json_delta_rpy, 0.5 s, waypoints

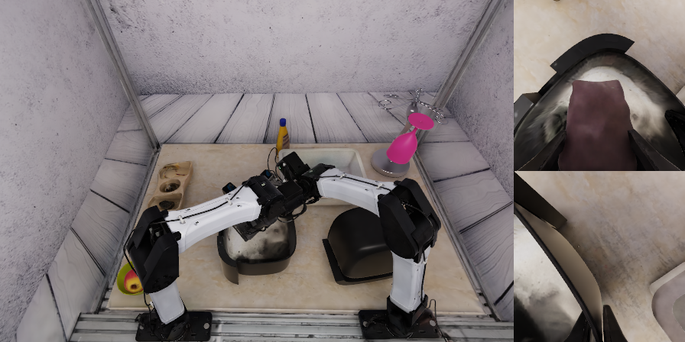R 339 3 101, 21 41 -89, 81 -58 -8, 9. L 241 100 173, 39 29 -87, 70 -71 8, 53. Camera -176 53 880, 65 2 -76, 0 -100 -3

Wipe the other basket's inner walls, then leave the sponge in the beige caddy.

{"right": {"grip": 0.00}, "left": {"position": {"x": 7.0, "y": 17.0, "z": 1.0}, "rotation": {"roll": 0.8, "pitch": 1.8, "yaw": 0.7}, "grip": 0.15}}
